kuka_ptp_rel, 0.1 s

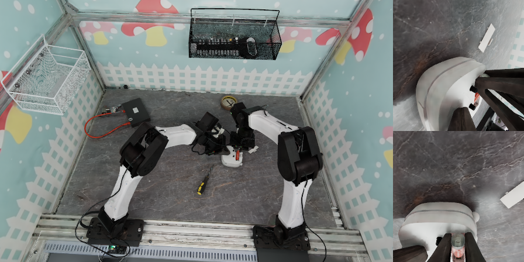R joints 22 116 85 -60 -1 27, 348 -166 52, -1 0 -100, -11 -99 0, 13. L joints -41 128 87 -15 38 -48, 332 -114 51, -6 -75 -65, -4 -65 76, 2. Camera -130 19 875, 57 1 -82, 5 -100 2

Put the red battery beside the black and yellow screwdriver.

R: PTP_REL {A1 0.00, A2 -0.31, A3 0.81, A4 -1.20, A5 0.01, A6 -0.02}
R: GRIP(6.8)
L: PTP_REL {A1 -0.02, A2 0.02, A3 0.08, A4 -0.11, A5 -0.03, A6 0.01}
L: GRIP(3.9)
